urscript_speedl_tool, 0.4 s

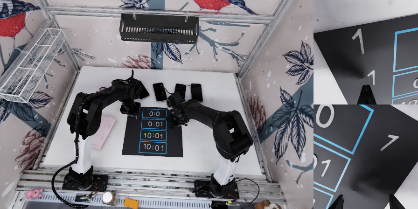R 119 839 430, -10 98 18, 91 2 41, 63. L -115 841 481, 12 99 -4, 98 -12 -17, 0. Camera 872, 2 83 55, 100 -2 0

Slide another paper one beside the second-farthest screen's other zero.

speedl(in_tool([0.000, -0.001, 0.001, 0.00, -0.01, 0.00]), a=5) # right
rq_move(81) # right
speedl(in_tool([-0.001, 0.000, -0.002, 0.01, 0.00, 0.00]), a=5) # left
rq_move(255) # left
